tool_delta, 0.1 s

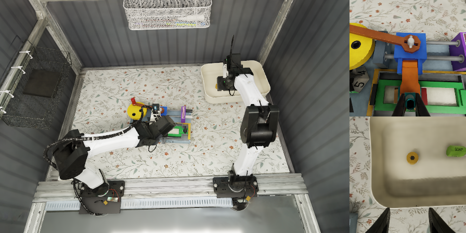R 231 805 645, -3 87 49, 100 1 4, 52. L -100 845 449, 3 71 71, 100 0 -4, 11. Camera 959, -2 86 50, 100 3 0

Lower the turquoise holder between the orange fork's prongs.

R500500500500500500501 L490499508501501500489
